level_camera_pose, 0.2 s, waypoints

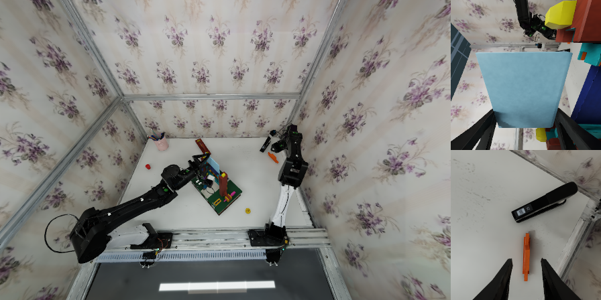R 351 777 674, -21 87 44, 86 -5 51, 37. L -85 577 421, 74 -2 67, 0 100 2, 75. Camera 883, 0 76 65, 100 0 0
R588694419479587544586495551037 L479644355574498567500600502075

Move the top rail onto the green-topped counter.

R590700418479589541587499549036 L479644355574498567500600502034
